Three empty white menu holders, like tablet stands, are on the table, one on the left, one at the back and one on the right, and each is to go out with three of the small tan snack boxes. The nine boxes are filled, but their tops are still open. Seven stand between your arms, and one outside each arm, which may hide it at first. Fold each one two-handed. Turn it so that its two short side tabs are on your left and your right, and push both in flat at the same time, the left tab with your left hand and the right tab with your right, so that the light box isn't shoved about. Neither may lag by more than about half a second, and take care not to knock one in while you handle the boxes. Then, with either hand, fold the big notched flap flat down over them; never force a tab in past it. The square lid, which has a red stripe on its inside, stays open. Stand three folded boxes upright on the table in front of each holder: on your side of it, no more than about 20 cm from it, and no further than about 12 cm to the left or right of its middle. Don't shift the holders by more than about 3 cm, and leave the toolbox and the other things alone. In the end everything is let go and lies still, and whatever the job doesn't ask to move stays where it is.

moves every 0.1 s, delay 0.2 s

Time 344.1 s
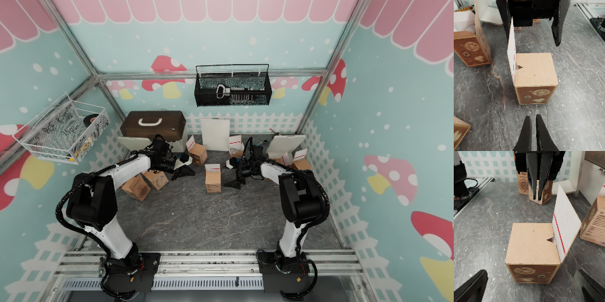C550 R495672351406535497497501600092 L459667353587550498499498400003

R506508500498502502500
R504506500
R503504499
R503504499
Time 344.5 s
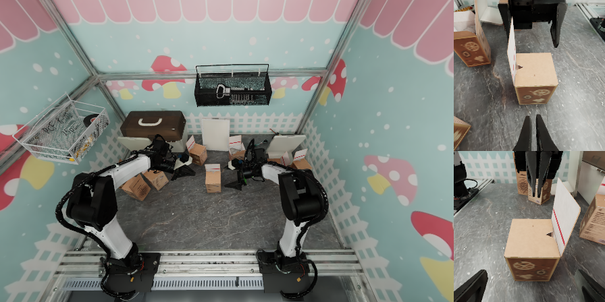C550 R496674351406533498498500600092 L459667353587550498499498400003

R503505498497502500500
R503505498497502500500
R503504499
R502501501
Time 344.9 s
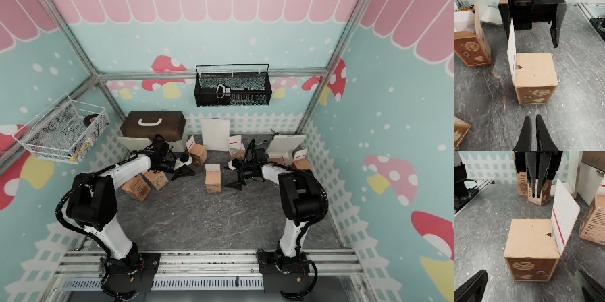C550 R496674351405532498498501600092 L459667353587550498499498400003

hold
hold
hold
hold
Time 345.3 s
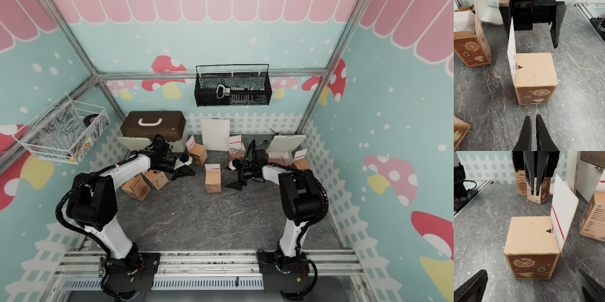C550 R497675351405532499500502600092 L459667353587550498499498400003

R488509503503500499500
R476516508505500499500
R468524507504500498500
R464527505503500498500
R471523503502501498500
